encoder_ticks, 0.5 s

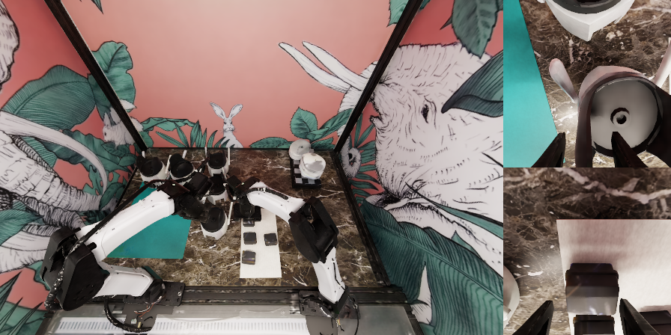R joints 48 121 95 -63 0 43, 274 -4 46, 0 1 -100, 7 -100 -1, 65. L joints -30 82 61 -57 -5 -22, 252 174 110, 21 -3 -98, -13 -99 1, 46. Camera -56 -34 795, 64 3 -77, 6 -100 1
2592,3423,3129,1334,2043,2535,65,1711,2982,2745,1394,1989,1796,46

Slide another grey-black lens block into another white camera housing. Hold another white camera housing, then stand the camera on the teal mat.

2592,3428,3115,1341,2047,2534,66,1718,3000,2742,1403,1989,1798,46
